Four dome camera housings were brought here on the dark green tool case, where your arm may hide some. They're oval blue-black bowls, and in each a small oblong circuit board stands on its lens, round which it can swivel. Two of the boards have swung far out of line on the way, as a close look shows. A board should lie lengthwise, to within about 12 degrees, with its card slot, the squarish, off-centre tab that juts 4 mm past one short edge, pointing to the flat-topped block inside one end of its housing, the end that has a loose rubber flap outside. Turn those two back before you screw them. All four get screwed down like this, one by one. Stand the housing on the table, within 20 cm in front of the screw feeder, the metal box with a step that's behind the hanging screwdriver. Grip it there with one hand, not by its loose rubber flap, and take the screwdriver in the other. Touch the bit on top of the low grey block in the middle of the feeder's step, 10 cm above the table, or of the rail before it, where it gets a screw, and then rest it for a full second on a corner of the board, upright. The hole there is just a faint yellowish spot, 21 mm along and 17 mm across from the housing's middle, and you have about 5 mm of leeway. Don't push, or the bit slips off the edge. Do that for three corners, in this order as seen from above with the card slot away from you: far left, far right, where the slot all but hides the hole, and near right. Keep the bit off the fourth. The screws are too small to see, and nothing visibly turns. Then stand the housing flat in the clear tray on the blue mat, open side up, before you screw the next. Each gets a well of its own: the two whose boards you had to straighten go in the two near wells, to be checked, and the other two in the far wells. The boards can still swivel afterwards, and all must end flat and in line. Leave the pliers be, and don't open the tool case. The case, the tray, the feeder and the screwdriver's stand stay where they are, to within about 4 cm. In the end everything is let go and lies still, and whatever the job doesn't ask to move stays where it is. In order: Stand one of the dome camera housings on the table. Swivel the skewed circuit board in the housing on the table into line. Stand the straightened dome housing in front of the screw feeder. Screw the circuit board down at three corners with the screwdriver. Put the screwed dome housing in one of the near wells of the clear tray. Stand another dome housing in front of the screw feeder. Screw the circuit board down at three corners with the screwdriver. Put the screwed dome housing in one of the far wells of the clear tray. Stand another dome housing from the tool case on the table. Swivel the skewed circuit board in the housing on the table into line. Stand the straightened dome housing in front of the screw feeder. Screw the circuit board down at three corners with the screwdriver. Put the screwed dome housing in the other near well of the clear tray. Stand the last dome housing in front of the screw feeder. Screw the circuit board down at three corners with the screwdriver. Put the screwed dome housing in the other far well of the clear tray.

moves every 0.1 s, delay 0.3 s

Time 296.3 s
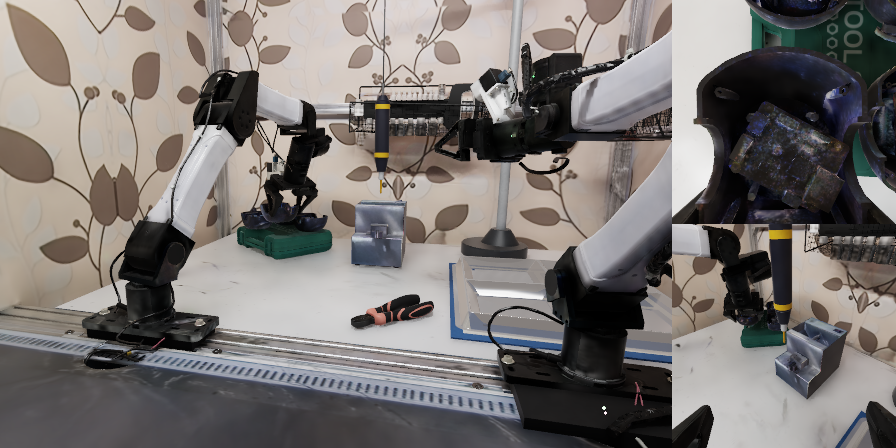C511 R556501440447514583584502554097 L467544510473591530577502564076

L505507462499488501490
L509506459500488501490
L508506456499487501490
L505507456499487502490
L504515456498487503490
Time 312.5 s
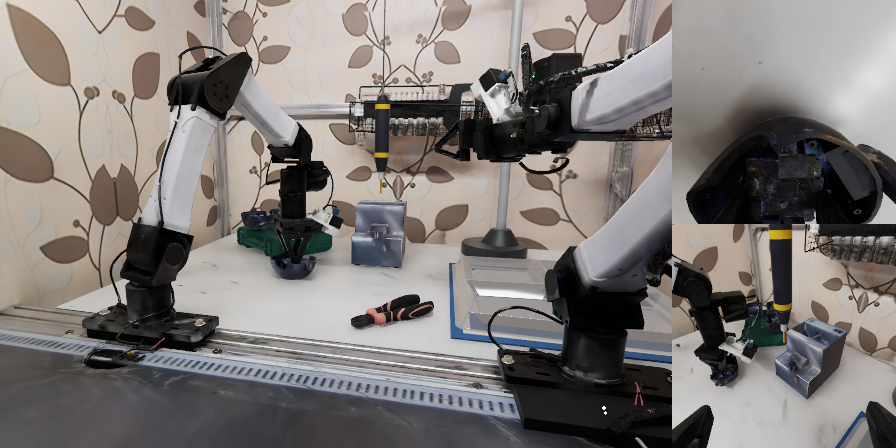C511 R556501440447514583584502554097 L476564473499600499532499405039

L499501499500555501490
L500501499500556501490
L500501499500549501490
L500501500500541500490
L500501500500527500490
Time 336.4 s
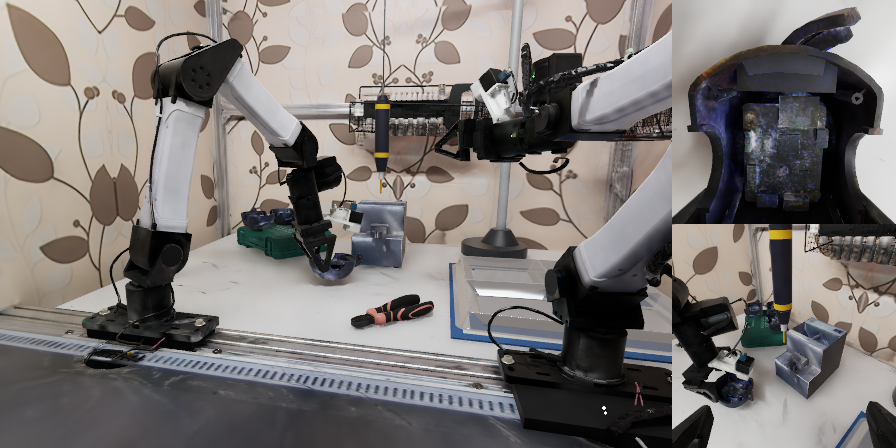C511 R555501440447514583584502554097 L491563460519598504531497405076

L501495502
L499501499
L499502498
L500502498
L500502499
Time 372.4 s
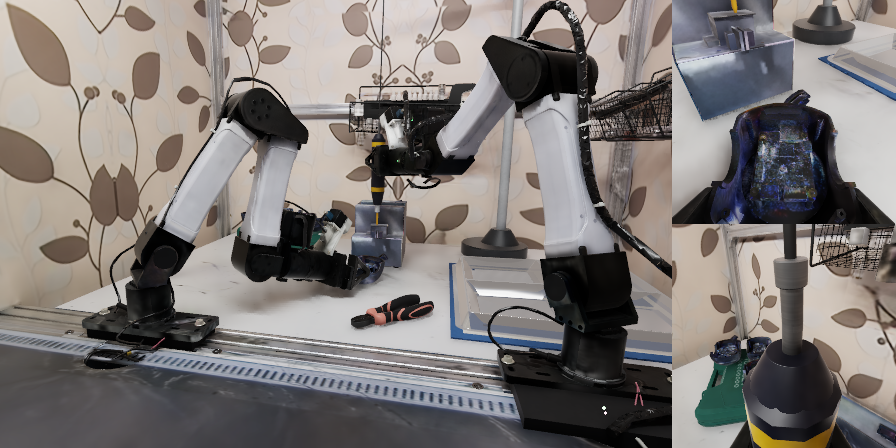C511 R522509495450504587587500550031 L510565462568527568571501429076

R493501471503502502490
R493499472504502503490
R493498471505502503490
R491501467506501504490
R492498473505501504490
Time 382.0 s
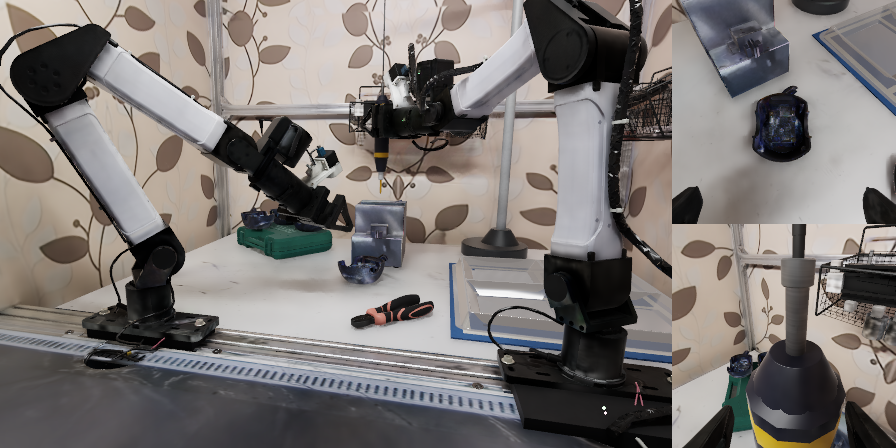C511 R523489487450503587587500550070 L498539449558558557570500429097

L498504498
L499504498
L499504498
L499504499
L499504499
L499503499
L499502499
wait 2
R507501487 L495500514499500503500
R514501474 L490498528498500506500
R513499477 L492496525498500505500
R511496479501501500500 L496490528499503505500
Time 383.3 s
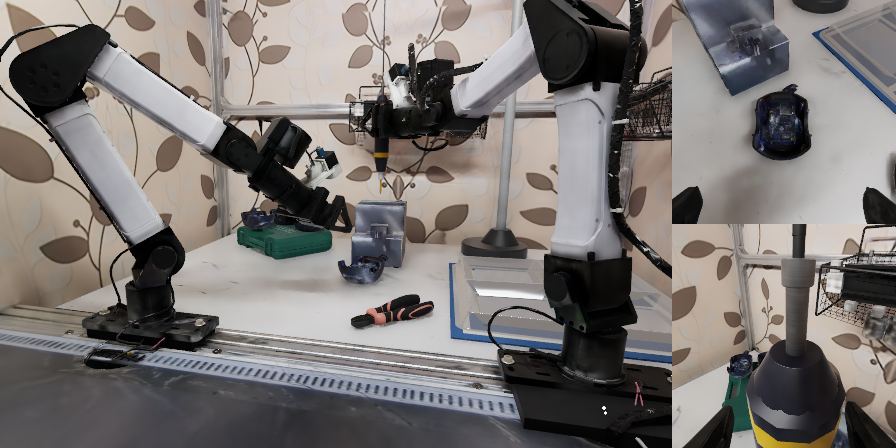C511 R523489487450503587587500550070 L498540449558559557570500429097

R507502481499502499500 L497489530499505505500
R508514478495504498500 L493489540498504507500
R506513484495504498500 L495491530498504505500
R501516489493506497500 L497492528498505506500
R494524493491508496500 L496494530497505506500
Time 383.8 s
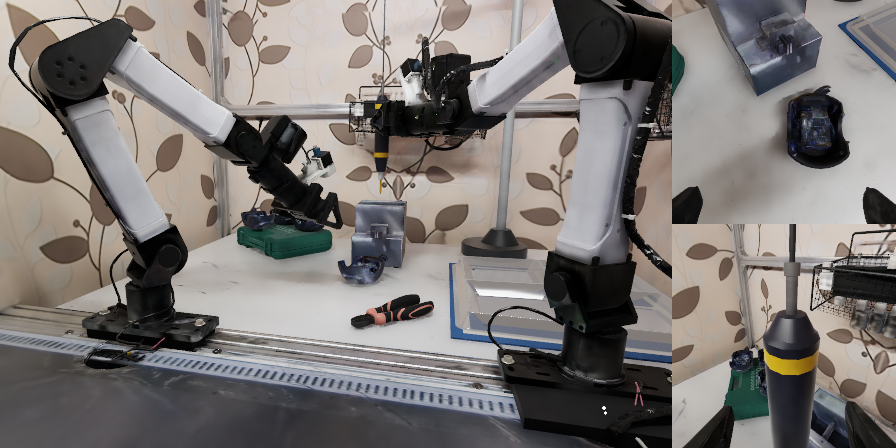C511 R528488477452502588588500548070 L492539461551565556572502431097

R491534493487511494500 L493493540497504507500
R494530496489509495500 L495493529498503505500
R497531497488512495500 L498495528498504506460
R498533497487514495500 L499497531497504507460
R495535496486514495500 L499497537497504507460
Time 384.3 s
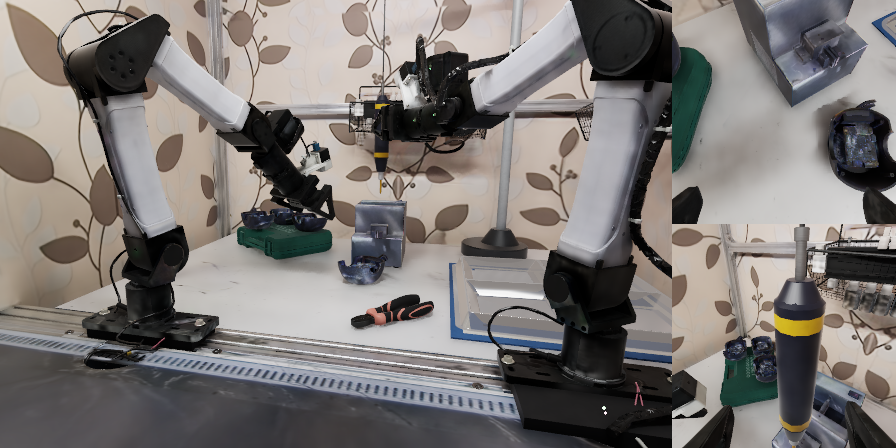C511 R528492473459509591591500541070 L489537476546570554572505431097

R494538496484515495500 L497498542497502508462
R495540498483517495500 L498499540496503509471
R495538500484516495500 L500500536496503508490
R494537499484517496500 L498502537495502508500
R496536498484518496500 L497503537495502509500
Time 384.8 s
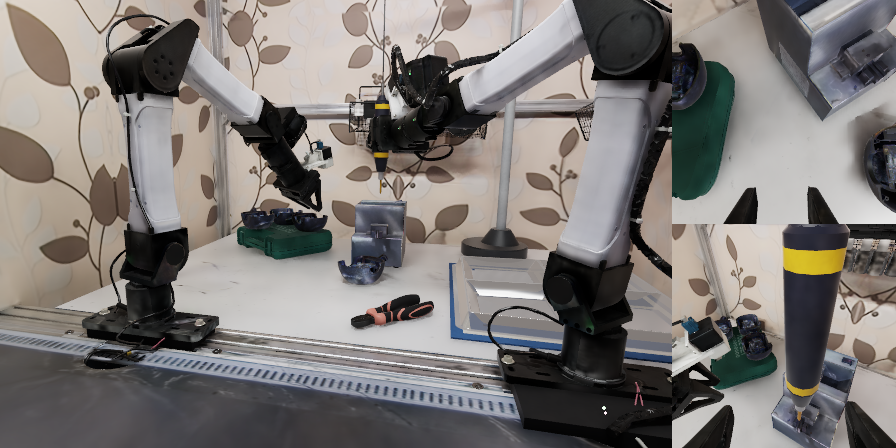C511 R526500470473521594596501527070 L487536490541576551570509429025

R495532497485517496500 L497503535495501508500
R495536495484518497500 L497507535495501509500
R495541493482520497500 L496512535494501510500
R497535494485516497500 L496512527495500508500
R497539492484517497500 L495518526495500508500
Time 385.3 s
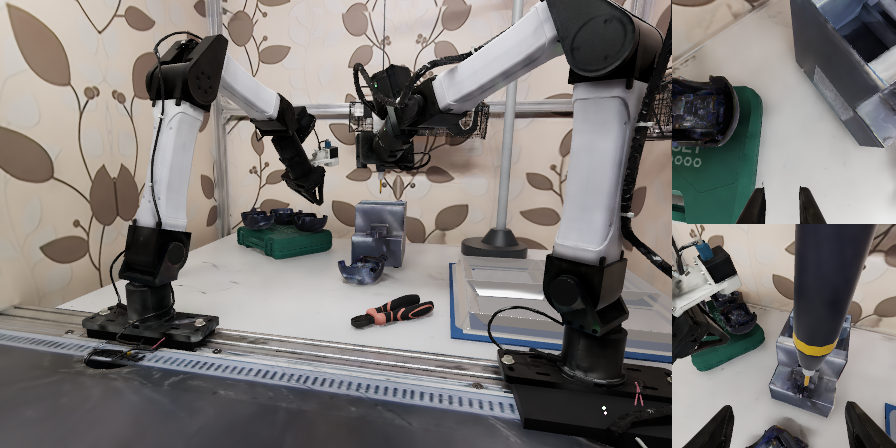C511 R522511469491538592600502509070 L488536506535581547568513428020

R498542490482519497500 L494521525495499509500
R493545489481522499527 L497519530497499508500
R492549486479523499527 L496520528497499508500
R496552482478523499514 L494516515497499507500
R499552481478524499500 L493510508497499505500
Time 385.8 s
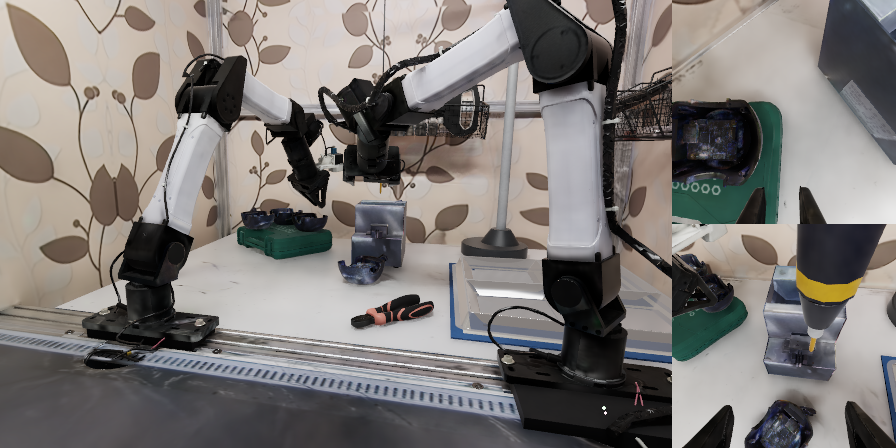C511 R518521468507553585599504489076 L489540519529585544567515427020

R501551479478524500500 L493506502498499503500
R499551477478523501500 L495503503
R498552475477522502500 L495504504
R497550474478521503500 L496504504
R499540476482516501500 L496504504
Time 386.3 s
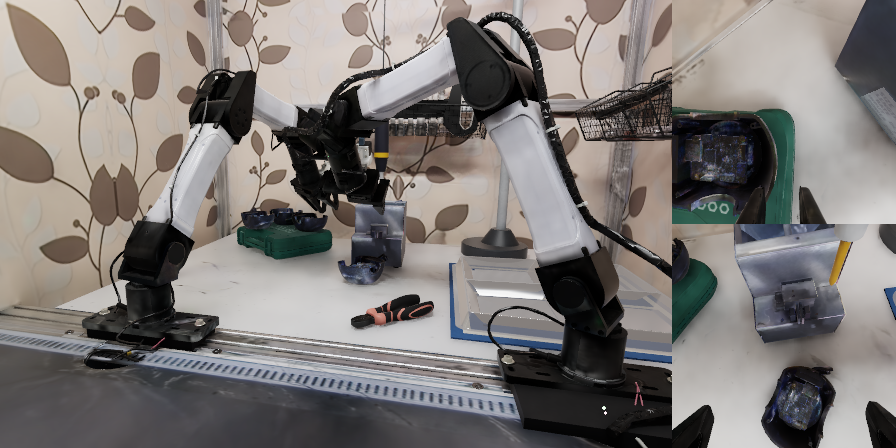C511 R513535467523571567592506462096 L489543523525587542566516427020

R501536476483514500500 L498503503
R501531478484512500500 L499502501
R499530481485511500500
R501530481486509499500
R504526482488506496500
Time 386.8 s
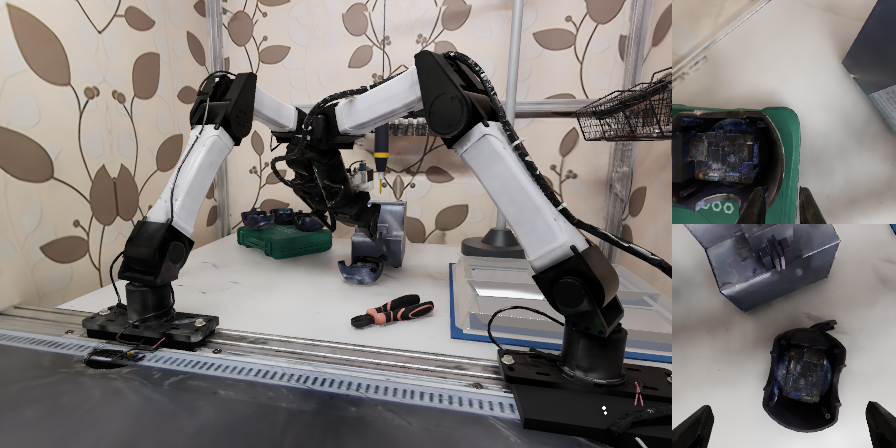C511 R510547464528583549581507442096 L488544524523588541567517427020

R506523484489505496500
R505521486490505496500
R504521487490505497500
R504523487489505496500
R505524486489505496500
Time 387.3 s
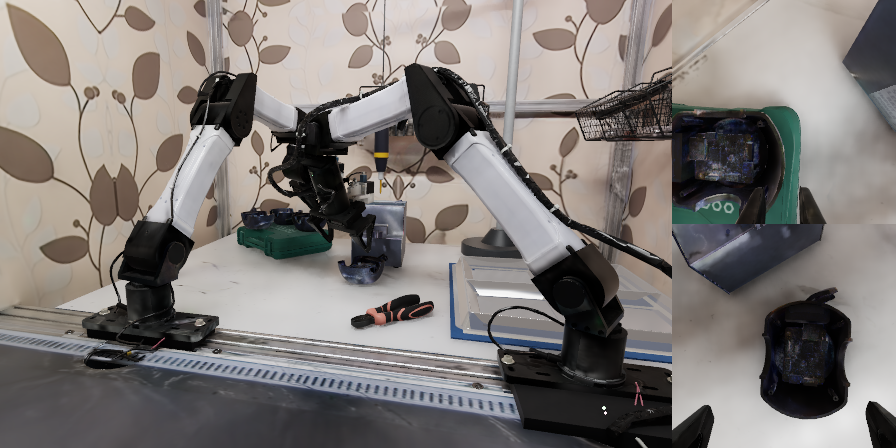C511 R508552462527588540574507434096 L488544524523588541567517427020

R506521486490504495500
R508518486491502494500
R508515487492501494500
R508513489492500493500
R509513489492500493500
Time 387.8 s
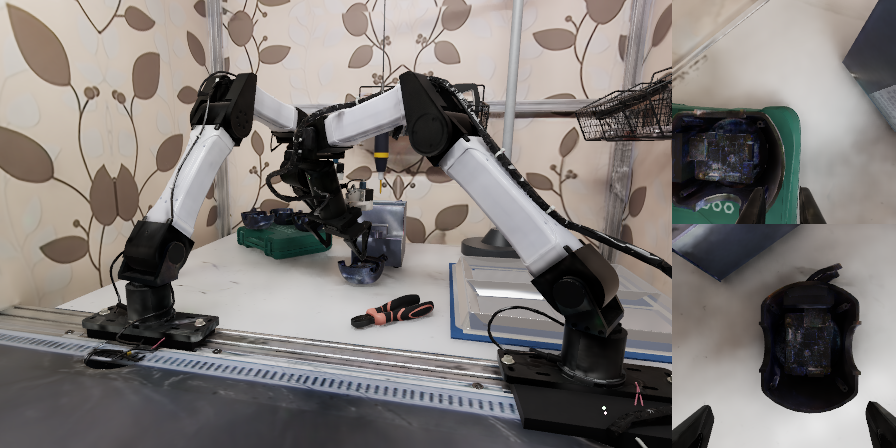C511 R506555461525590535571507429096 L488544524523588541567517427020

R509513489493500493500
R509513489493500493500
R508509491495500495500
R506505494497500497500
R503500497
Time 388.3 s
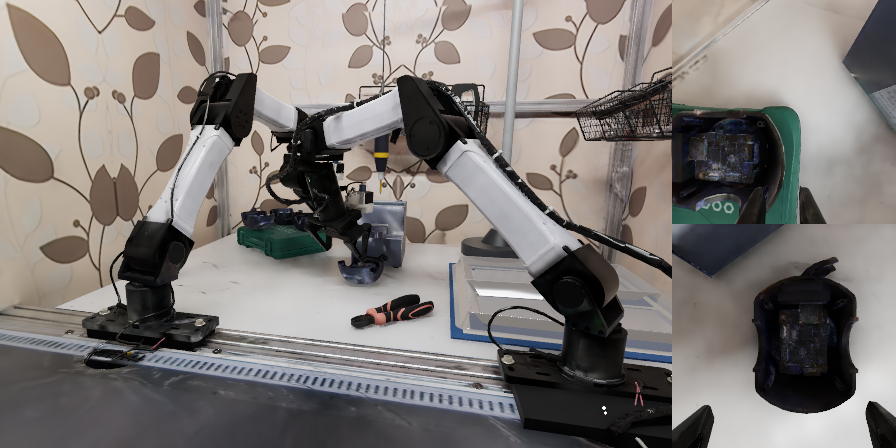C511 R506557460527591532570504429096 L488544524523588541567517427020

R501499498
hold
hold
hold
R500498501
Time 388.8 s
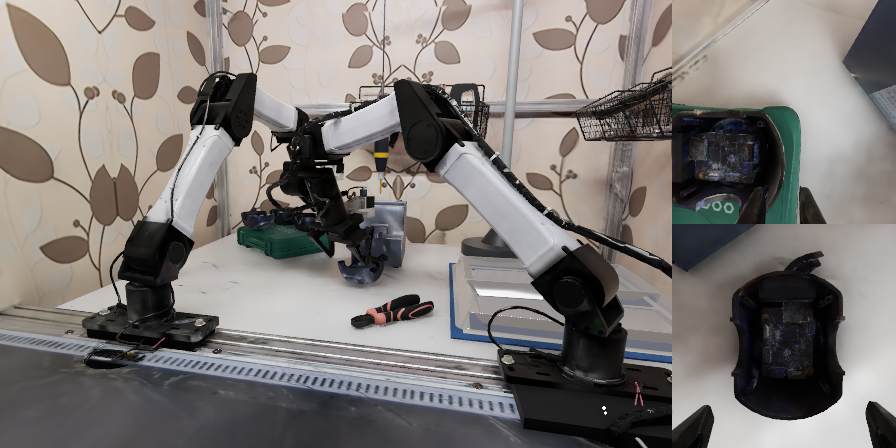C511 R508559458531591528570499429096 L488544524523588541567517427020

R499497501
R499497501
R499497501
R500499503 L501502502
R500500505501501501500 L502504503
R500503505 L503507504
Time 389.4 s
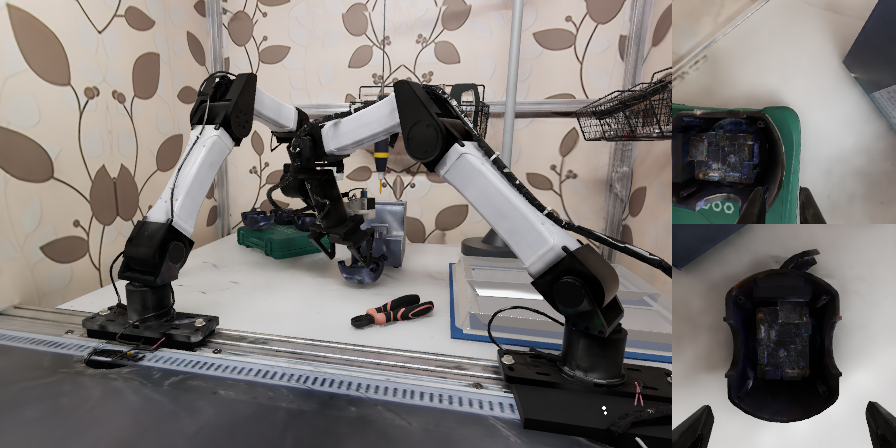C511 R508560457531591528570498429096 L488544524523588541567517427020

R500505506 L504509505
R501510507 L504510505
R502514507 L505510506
R504519507 L505511507
R503520507 L505511508
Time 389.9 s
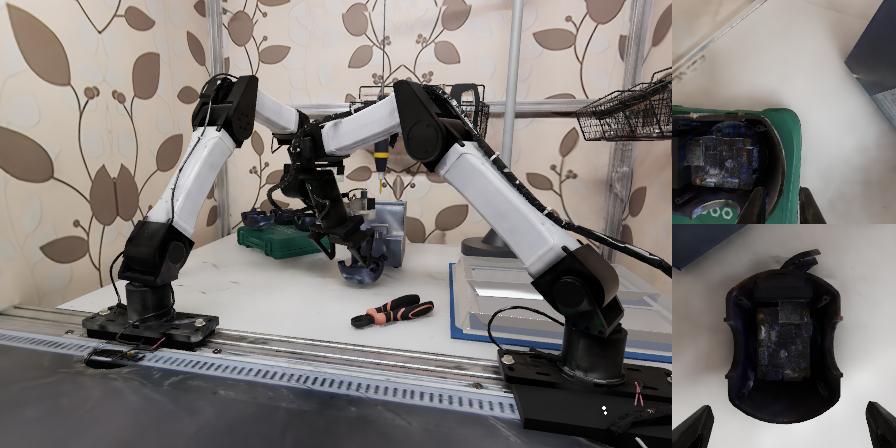C511 R508560458531591528570498428096 L488546525523588541566516427020

R502518507 L505511509
R501515507 L505509508
R500512506 L505505506
R499509505 L504502505
R499507504 L503500504
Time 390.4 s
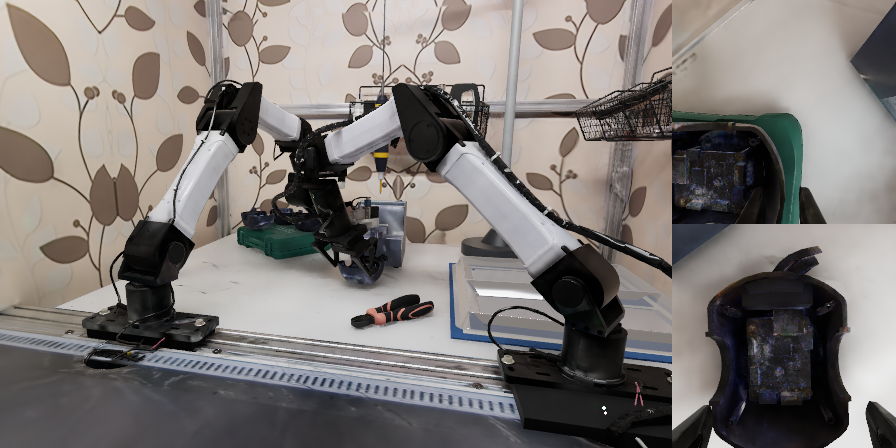C511 R510565459531591528569499427096 L489551527523589540566516427020

R499507504 L502500503
R500507503499499499465 L502500503
R500507503499499499465 L502500503
R500507503499499499482 L502501502
R500506503499499499487 L501501501
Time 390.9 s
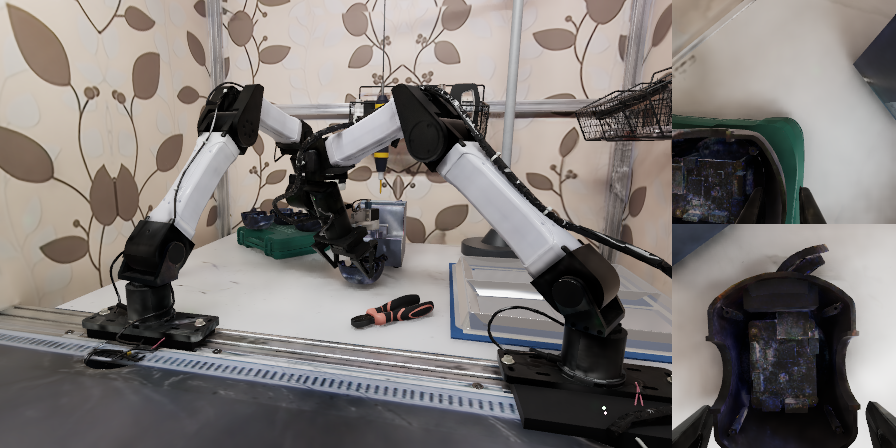C511 R510566460531591528568500427088 L489551527523589541566516427020

R500506502499500499487
R501506500499500499487
R501506499
R501506499
R501506499
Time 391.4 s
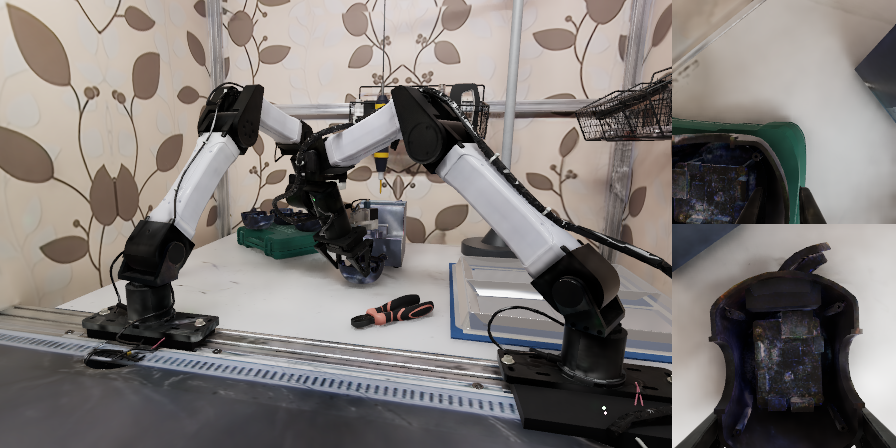C511 R510566461530591529569500428076 L490551528523588542567517427020

R501506499
R501499499
R501492499
R501486499
R501481498
R501478498
R501475498
R501477498
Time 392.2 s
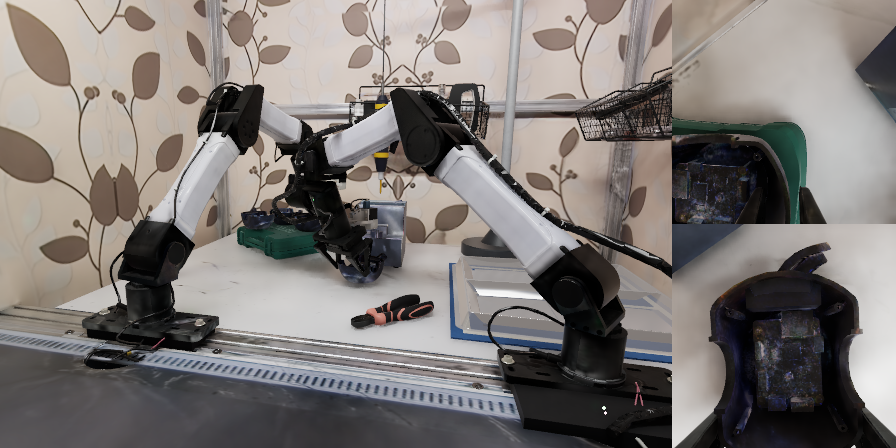C511 R510566461531591528569499428076 L490551528523588542567517427020

R502478498
R502478497
R501476499
R500475499
R500476499
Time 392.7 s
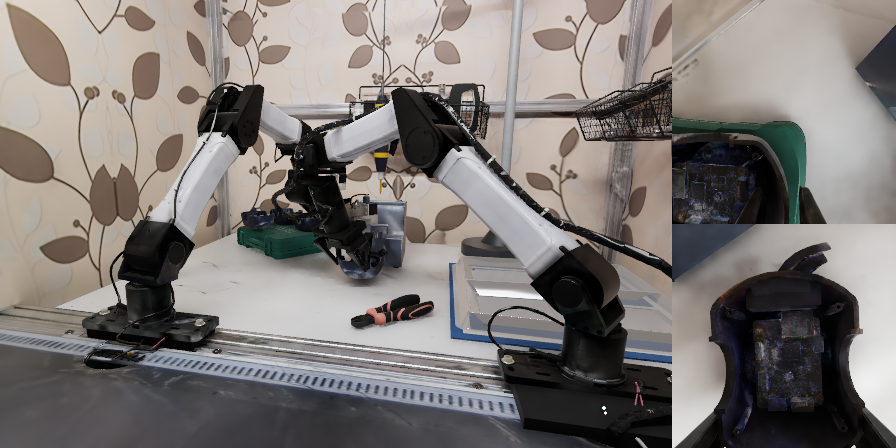C511 R510563461532591527569497428076 L489551528523588542567517427020

R501480498
R502483498
R502485498
R501485498
R501485499
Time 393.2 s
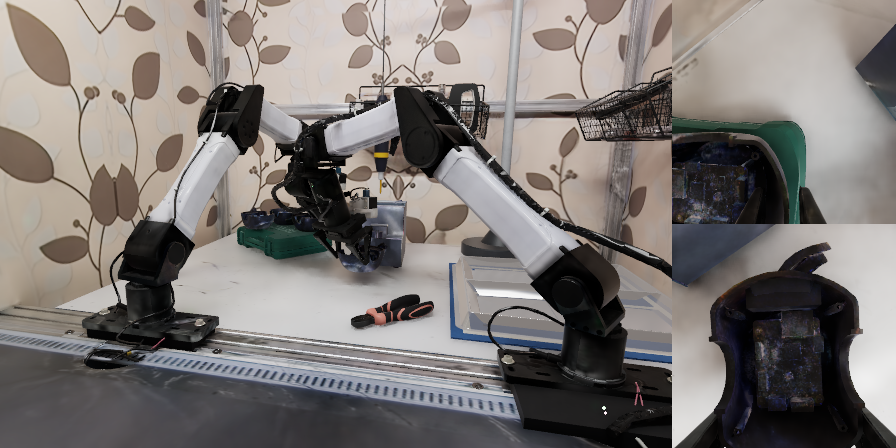C511 R510560461531591527569498428076 L489552528523588541567517427020

R500485499
R500486499
R499487500
R500489500
R499489500
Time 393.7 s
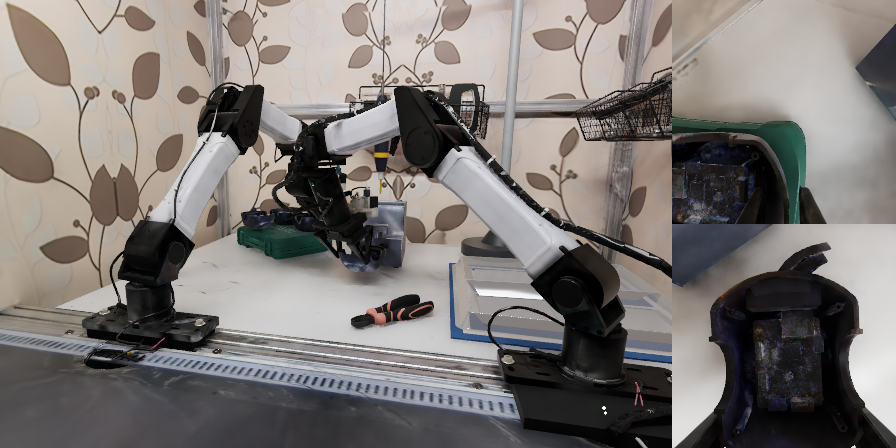C511 R510559461532591526569497428076 L489552528523588541567517427020

R499490501
R499490502502500502490
R499491502
R499494501
R499498501
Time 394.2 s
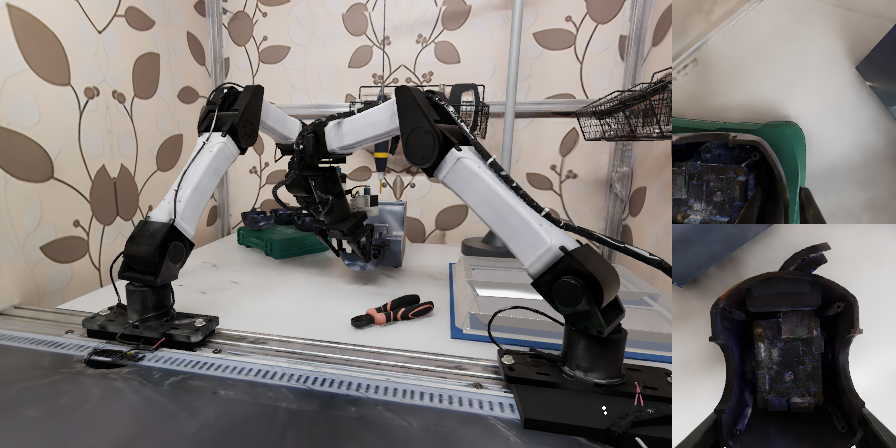C511 R510558460532591526569496428076 L489552528523588541567517427020

hold
R500502500
R500502500
R500502500
R500502500
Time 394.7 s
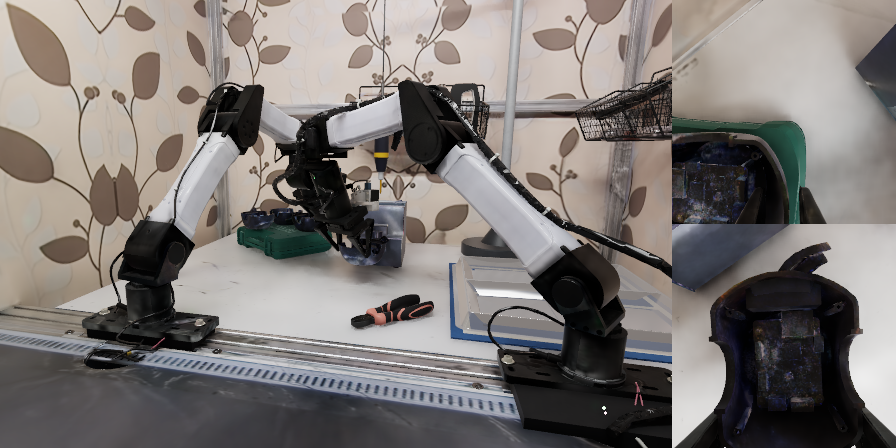C511 R510556461531591527569498428076 L489552528523588541567517427020

R500502500
R500502500
R500502500
R500502500
hold
R512500492500502500490 L500500500500500500481
R525497485500504500490 L500500500500500500481
R524495486500504500490 L500500500500500500494
R525489489503505502490
R526489490504506503490
R535493481502507501490
R527494487502506501490
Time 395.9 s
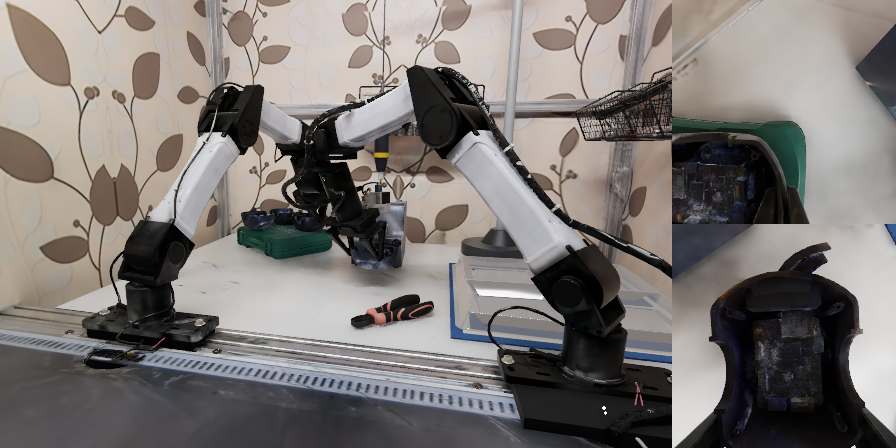C511 R517556456533591525568495427076 L489552528523588541567517427005

R527495488503506502490
R529497487503506501490
R537498481501507500490
R529496487502507501490
R529497487502507501490 L500495500
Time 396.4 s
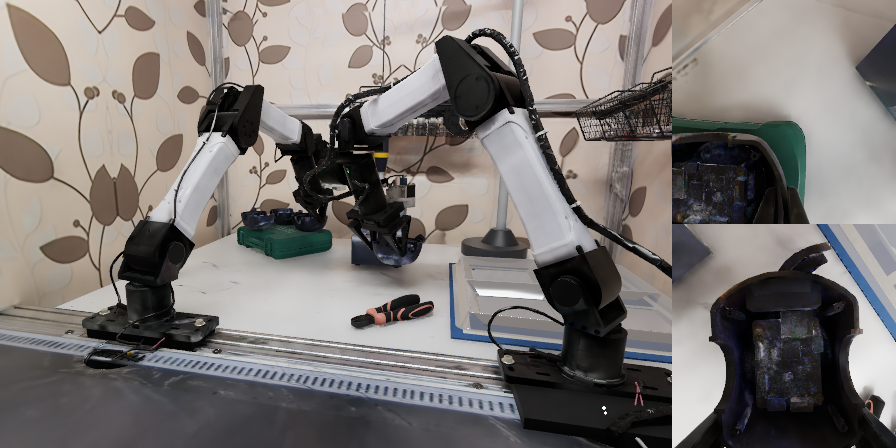C511 R528552449533591524564497423076 L489552528523588541567517427005

R530499485502506501490 L500490500
R537502479501507500490 L500485500
R529501484501506500490 L500484501
R529501485501506500490 L501480502
R530502485501506500490 L502478504
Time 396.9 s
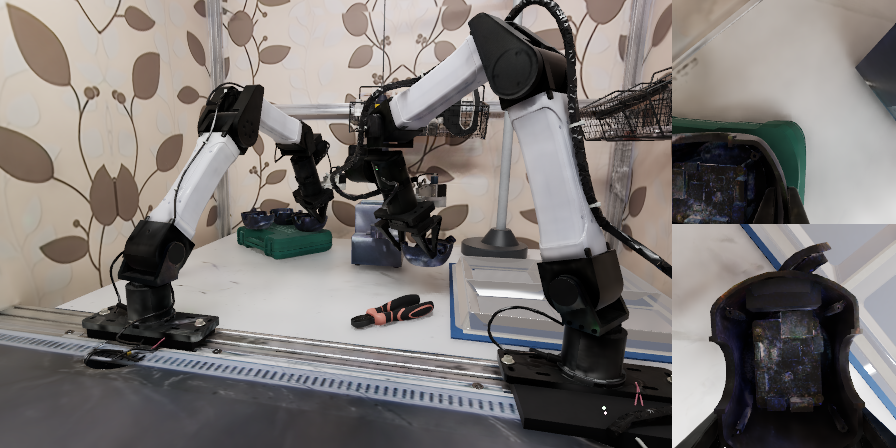C511 R542551441535591522558498419076 L489551528523588541567517427005

R538504479500506499490 L502477503
R530502484500505499490 L502480504
R529501484500504499490 L502487503
R531502484500504499490 L502493502
R539504478499505499490 L502496502
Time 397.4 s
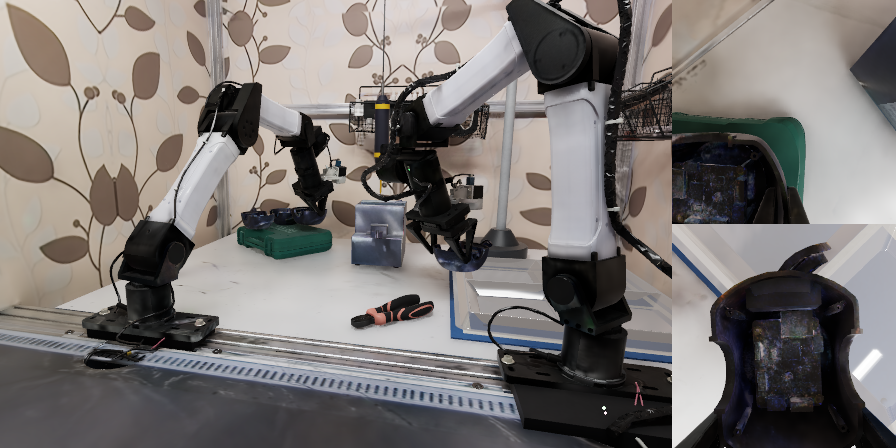C511 R555550433536591520551499414076 L489546528523588541567517427005

R531503483499503499490 L502495503
R529502484499503499490 L502495504
R530504483499502498490 L502497503
R537505478498503498490 L501499502
R530504482498503498490
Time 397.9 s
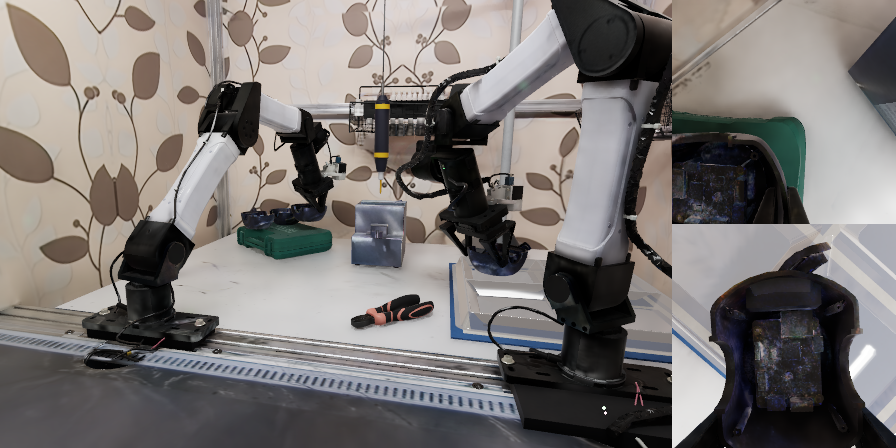C511 R568550427537591519545500411076 L489544527522589541567516427005

R529503483499502499490
R531504482498502499490
R538505477497503498490
R528504483497502499490
R527506483497500499490
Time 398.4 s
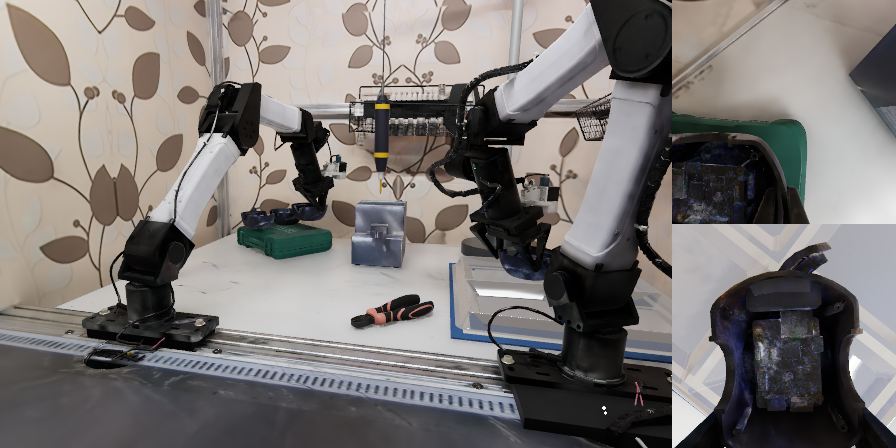C511 R581550419538591517539502408076 L489544528523588541567517427005

R529509482497500499490
R535511477497502500490
R526508484
R524511487498499501490
R524514489498498501490
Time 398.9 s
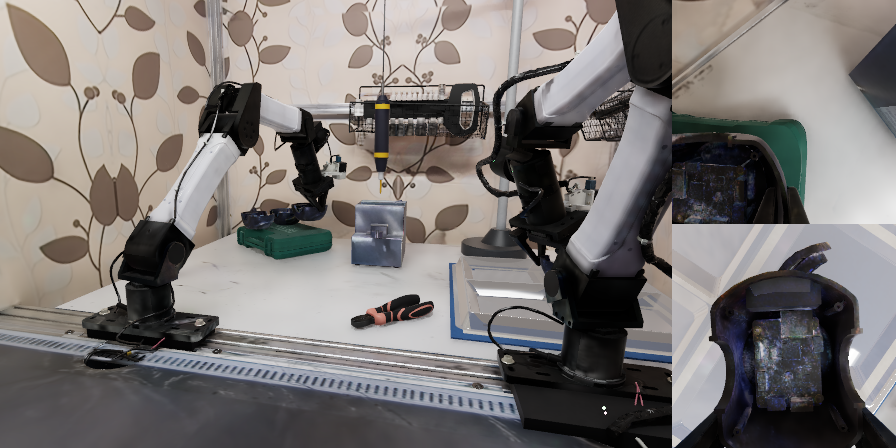C511 R595550410540591513531500405076 L489544528523588541567517427005

R526516487499499501490
R517512494
R510514501501496501490
R506517505501496501490
R505520504501497502490
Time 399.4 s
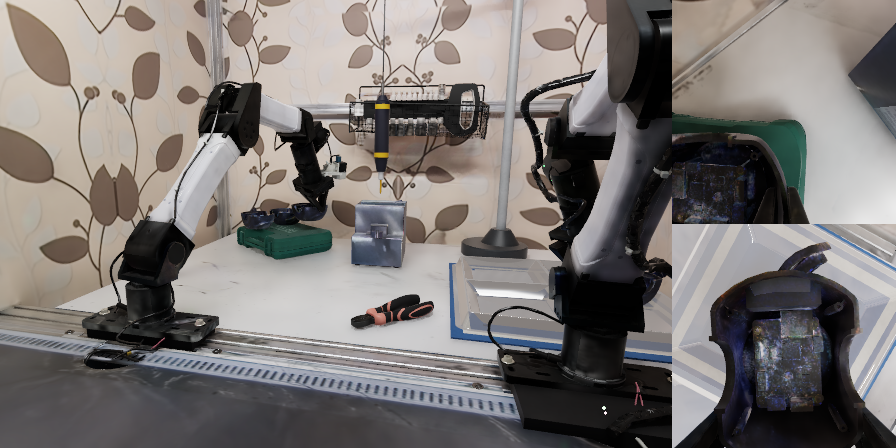C511 R607554401541591508524498403076 L489544528523588541567517427005

R505519504
R503516506
R501515507
R500514507
R500514506
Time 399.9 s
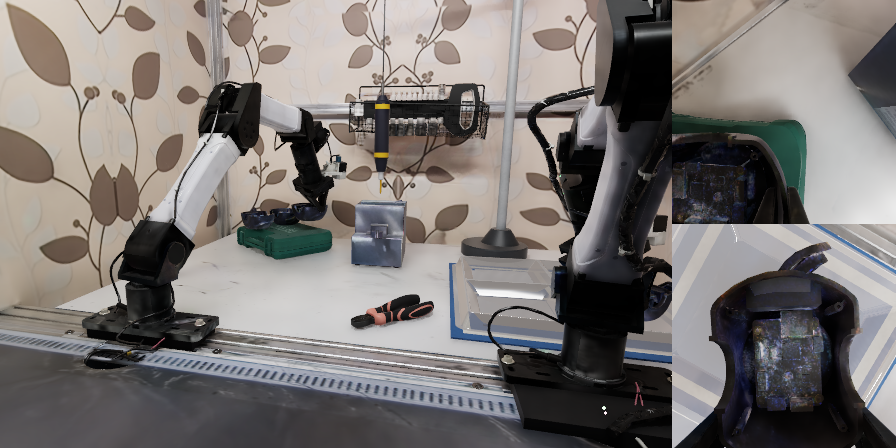C511 R609559400541591509526498403076 L489544528523588541567517427005

R500512506
R500510505
R500510505
R500509504
R499508504
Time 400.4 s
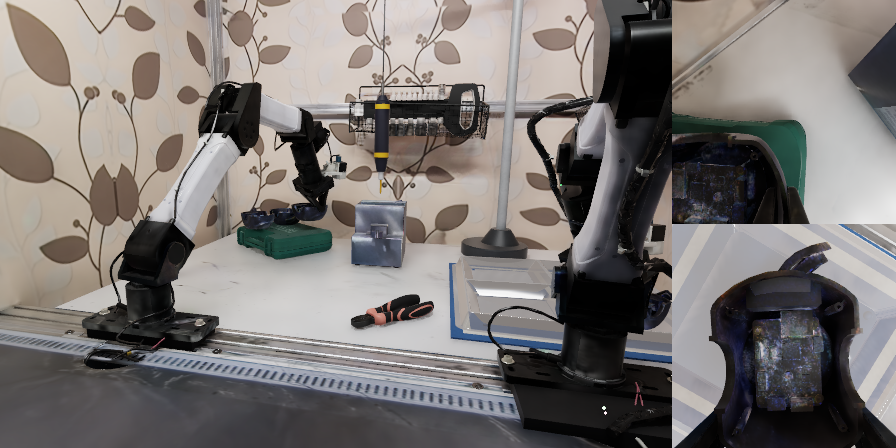C511 R610562400541591510527498404076 L489544528523588541567517427005

R499506504500500501522
R499506503500500501522
R499506503500500501516
R500506502
R499505501
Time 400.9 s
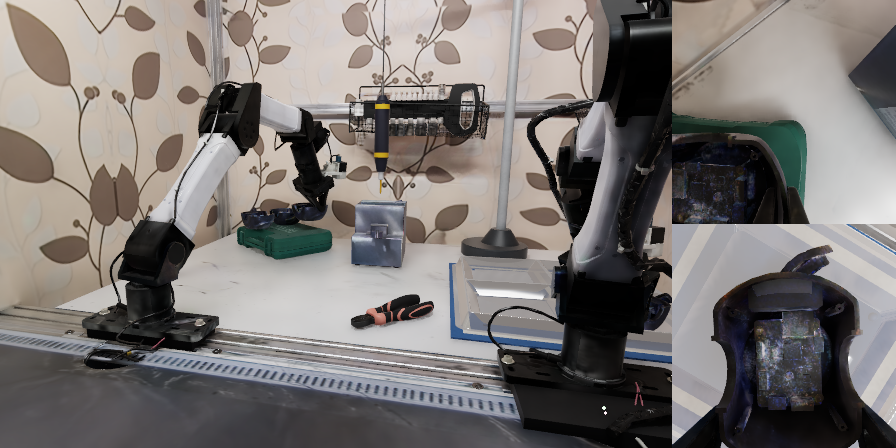C511 R610563401541591510527499404088 L489544528523588541567517427005

R499504500
R499502500
hold
hold
hold
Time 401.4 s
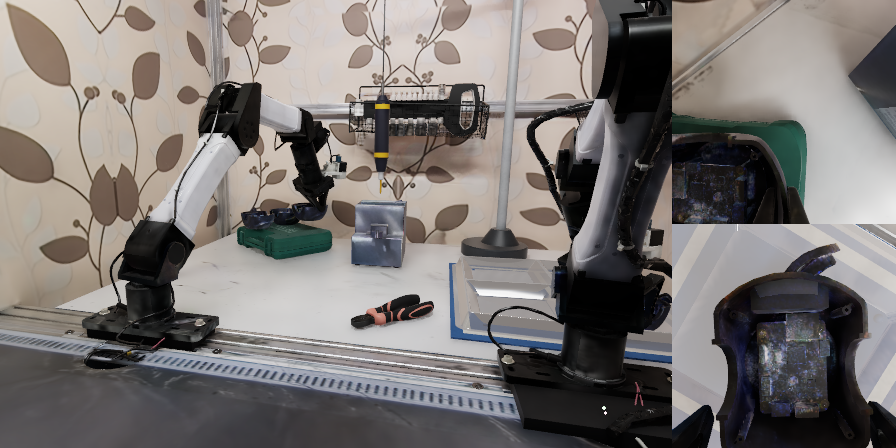C511 R610564401541591510527499404096 L490544528523588541567517427005

hold
hold
R497494498 L497499490500503500496
R495488496 L494499481500507500496
R490476494 L489499467500512501496
R486464495 L487490459501516500496
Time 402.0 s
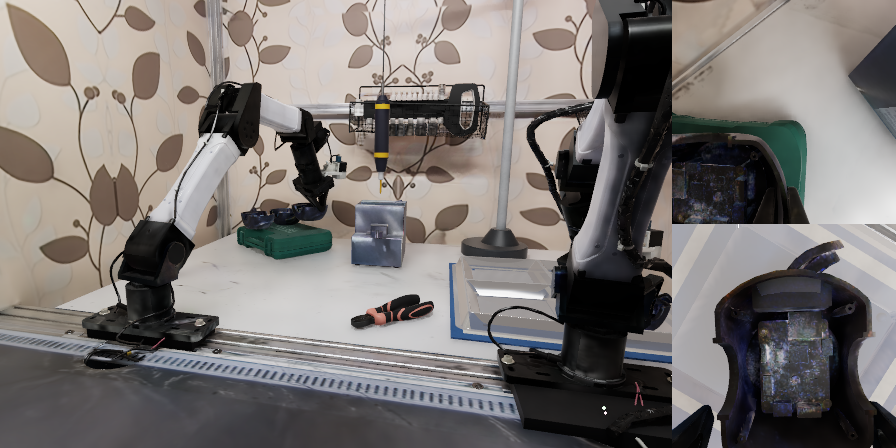C511 R610564401540591510528499404096 L490544528523588541567517427005

R489467498 L491481472504513498496
R488469497500498497500 L491478473506514497496
R486472495499494495500 L489483470505516497496
R490476496499495495500 L489492471502513499496
R492474502502492492500 L491492467502516499496
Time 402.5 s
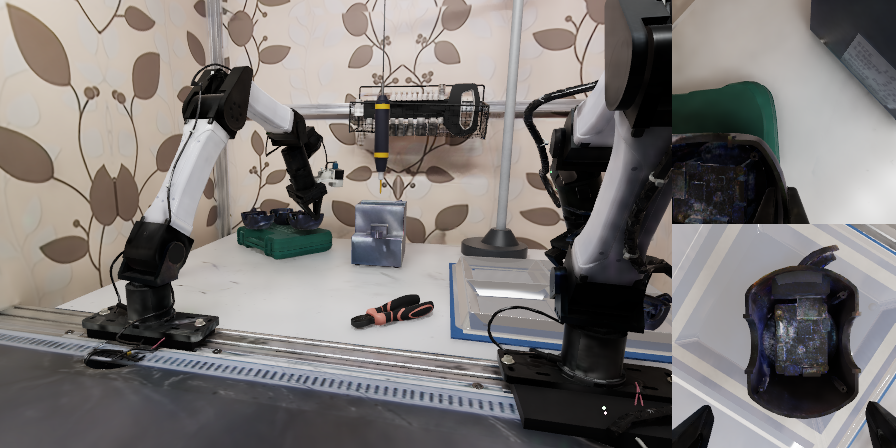C511 R606556402539591513530501405096 L486546516527590535556515418005

R492475506502488489500 L494492464502520498496
R487472511504483487500 L496494452501525498496
R488469514506482486500 L499492450501527498496
R490468515508482486500 L502492448501529498496
R490468515509481486500 L503494446500530498496
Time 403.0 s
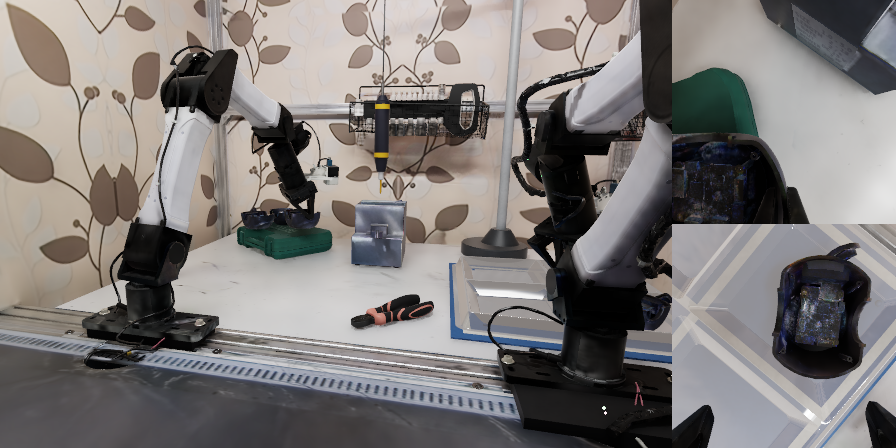C511 R599550403541589521545500411096 L483545504534589530540516410005

R490468516509480486500 L506498443499531499496
R489466518510480486500 L508500442498531500496
R488465520512480487500 L516500441497531500496
R487465521513479488500 L521500440496531500496
R486464522514479489500 L522502441496531500496
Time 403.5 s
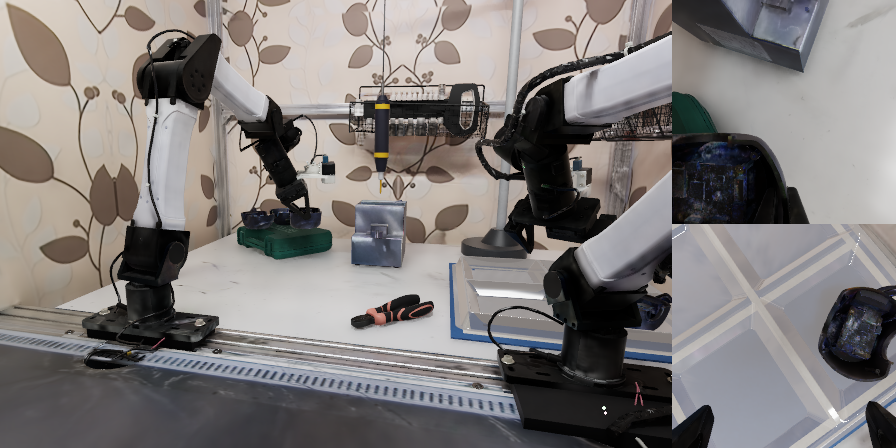C511 R591543408543581540568500427096 L483543489544588521509519402005

R485464523515478489500 L521504442495531500496
R484463524516478490500 L520511446495530500496
R483464524516478491500 L520516450495530500496
R482466523516477492469 L521524455495530500496
R479468523516476493469 L521531458493530501496
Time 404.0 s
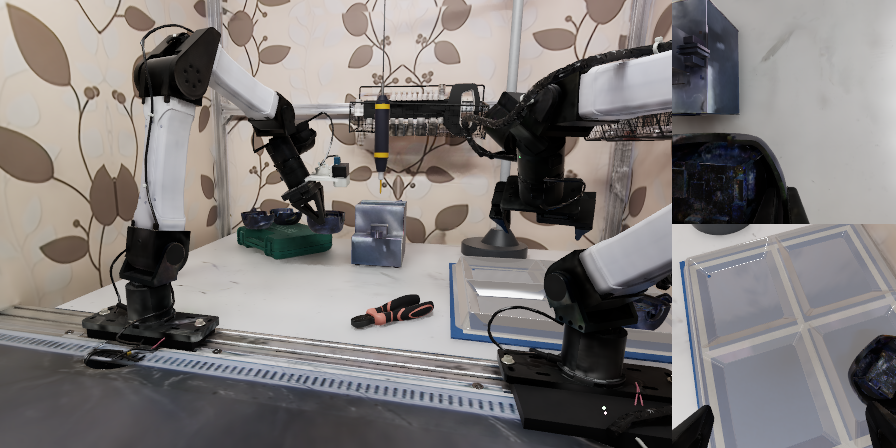C511 R585535414537572559585501447096 L492542475547588506476520405005

R476469523516474495484 L518538462492526502496
R475469523516474496500 L516537467493523502496
R474468523517474497500 L510533475495516501496
R473466523518473498500 L505532481496511500496
R471465523518473499500 L500530485495506500496
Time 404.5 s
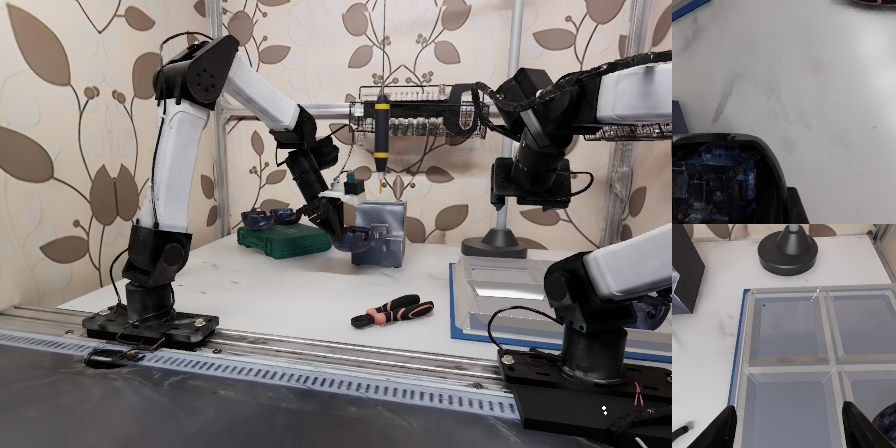C511 R579526420522558579596500472066 L503550463546588489444520420005

R471463522519472500500 L496529485494504500496
R469461521520471501500 L496524485494503500496
R468462521520471502500 L496520485494502500496
R466462520519470502500 L496515485494502501496
R466463518519471503500 L496513485493501501496
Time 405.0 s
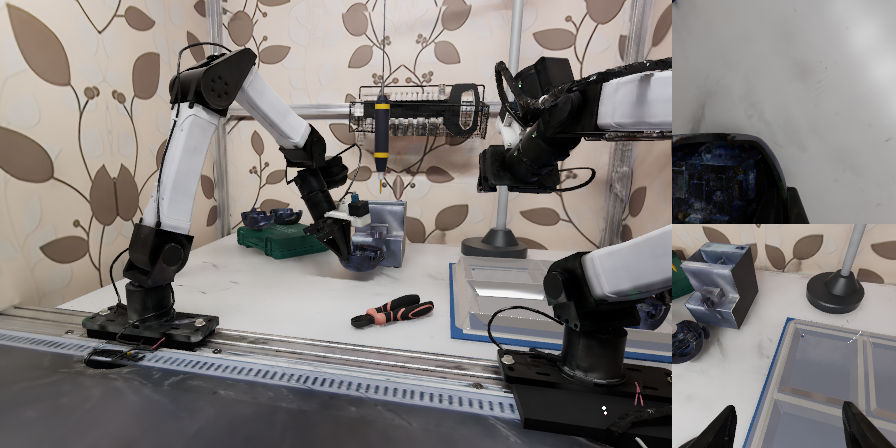C511 R571518428498544590600501502066 L506560460544588484433520428005

R473467512516477502500 L495511484493501501496
R476467509516479503500 L494511483492501502496
R479468508515481503500 L493510482492501502496
R482470508515483503500 L493510482492501502496
R483472506514485502500 L494509484493501502496
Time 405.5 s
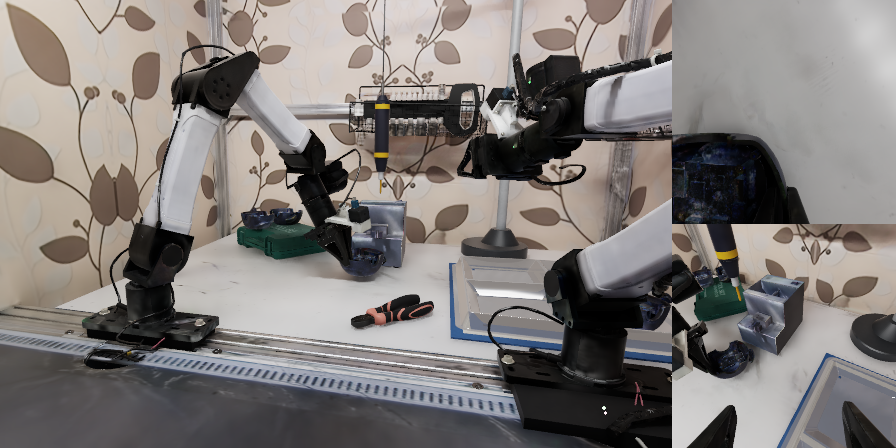C511 R563511435471531590595503530066 L507562461545588485433522429005

R487473503513489501500 L495506488494501502496
R489475502512490501500 L497502492496501501516
R491476503511491501500 L498500495498501501516
R491478504510491501500 L498500497499500501512
R490478504510491501500 L498501499
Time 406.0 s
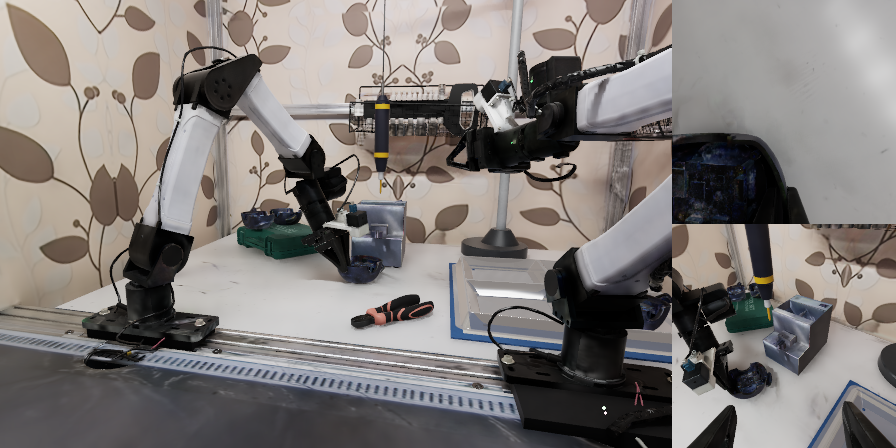C511 R558507437456523587590504544066 L506565457544587480433518428006

R492477503510492501500
R495477501510494500500
R497478500509496500500
R497480500508497499500
R498479499508498499500
